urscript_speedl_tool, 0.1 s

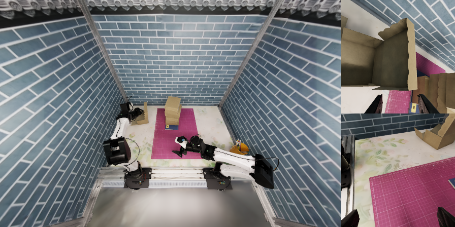R 43 710 282, -87 41 28, 30 -2 95, 93. L -274 665 575, 27 59 76, 77 -60 19, 45. Camera 884, 1 76 64, 100 -1 0

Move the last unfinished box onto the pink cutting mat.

speedl(in_tool([0.007, 0.002, -0.002, 0.01, 0.02, -0.02]), a=5) # right
rq_move(0) # right
speedl(in_tool([-0.013, -0.044, 0.021, 0.38, -0.05, -0.57]), a=5) # left
rq_move(130) # left
